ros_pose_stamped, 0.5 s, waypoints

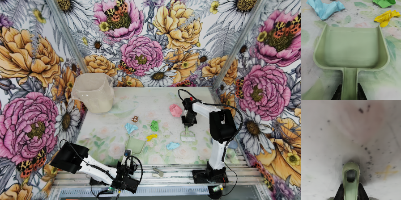R 330 -227 14, -9 0 -100, -4 -100 0, 18. L 106 179 18, 80 -20 -57, -25 -97 0, 19. Camera -125 56 884, 64 -1 -77, -1 -100 0
right_pose: {position: {x: 0.3305, y: -0.2268, z: 0.0140}, orientation: {x: 0.999, y: -0.022, z: -0.046, w: 0.001}}
right_gripper: {position: 0.0176}
left_pose: {position: {x: 0.1063, y: 0.1786, z: 0.0183}, orientation: {x: 0.878, y: -0.112, z: 0.461, w: 0.058}}
left_gripper: {position: 0.0191}

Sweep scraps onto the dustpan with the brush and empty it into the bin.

right_pose: {position: {x: 0.3378, y: -0.2182, z: 0.0685}, orientation: {x: 0.999, y: -0.031, z: -0.016, w: 0.004}}
right_gripper: {position: 0.0000}
left_pose: {position: {x: 0.0967, y: 0.1815, z: 0.0402}, orientation: {x: 0.887, y: -0.118, z: 0.443, w: 0.053}}
left_gripper: {position: 0.0000}
